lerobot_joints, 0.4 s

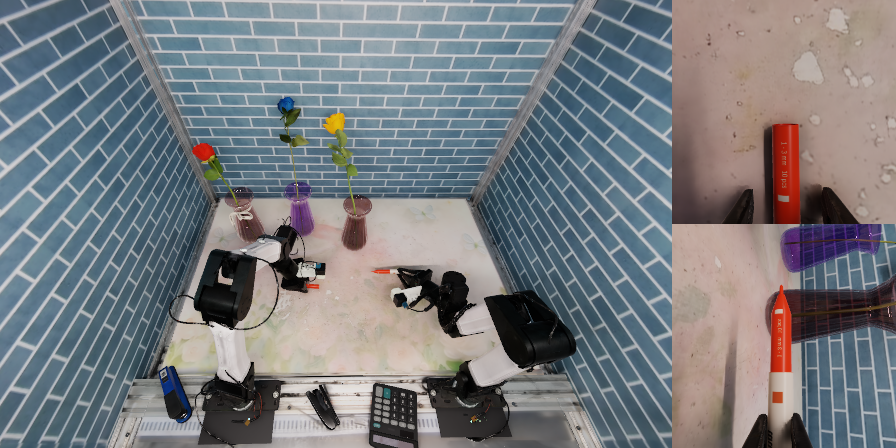R joints 9 91 14 60 -30 -87, 330 -168 89, 73 63 -26, 33 1 94, 14. L joints -13 111 70 -45 25 80, 326 155 16, -6 -42 -90, -100 8 2, 40. Camera -125 65 888, 64 -2 -77, -1 -100 1
{"right_j1.pos": 8.9, "right_j2.pos": 90.8, "right_j3.pos": 14.0, "right_j4.pos": 59.5, "right_j5.pos": -30.3, "right_j6.pos": -86.8, "right_grip.pos": 15, "left_j1.pos": -13.4, "left_j2.pos": 111.4, "left_j3.pos": 69.5, "left_j4.pos": -44.8, "left_j5.pos": 25.4, "left_j6.pos": 80.0, "left_grip.pos": 43}

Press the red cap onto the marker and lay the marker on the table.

{"right_j1.pos": 8.9, "right_j2.pos": 90.8, "right_j3.pos": 14.0, "right_j4.pos": 59.5, "right_j5.pos": -30.3, "right_j6.pos": -86.8, "right_grip.pos": 0, "left_j1.pos": -13.6, "left_j2.pos": 111.4, "left_j3.pos": 69.2, "left_j4.pos": -44.6, "left_j5.pos": 25.5, "left_j6.pos": 79.7, "left_grip.pos": 37}
